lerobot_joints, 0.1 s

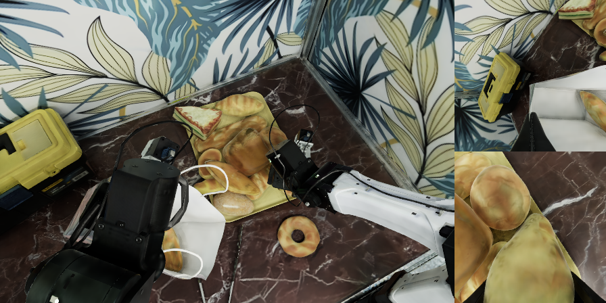R joints 15 93 52 -23 21 49, 363 -268 64, 47 -24 -85, -59 -80 -10, 69. L joints -44 100 114 -67 -36 19, 372 88 337, 76 8 -65, -48 -60 -64, 2. Camera 159 1 774, 41 -19 -89, -43 -90 -1
{"right_j1.pos": 14.8, "right_j2.pos": 93.1, "right_j3.pos": 51.9, "right_j4.pos": -22.8, "right_j5.pos": 21.4, "right_j6.pos": 48.9, "right_grip.pos": 73, "left_j1.pos": -44.4, "left_j2.pos": 99.6, "left_j3.pos": 114.3, "left_j4.pos": -67.2, "left_j5.pos": -36.1, "left_j6.pos": 18.9, "left_grip.pos": 2}

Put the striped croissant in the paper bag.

{"right_j1.pos": 15.5, "right_j2.pos": 83.8, "right_j3.pos": 56.3, "right_j4.pos": -32.5, "right_j5.pos": 17.6, "right_j6.pos": 43.2, "right_grip.pos": 71, "left_j1.pos": -44.4, "left_j2.pos": 99.6, "left_j3.pos": 114.3, "left_j4.pos": -67.2, "left_j5.pos": -36.1, "left_j6.pos": 18.9, "left_grip.pos": 0}
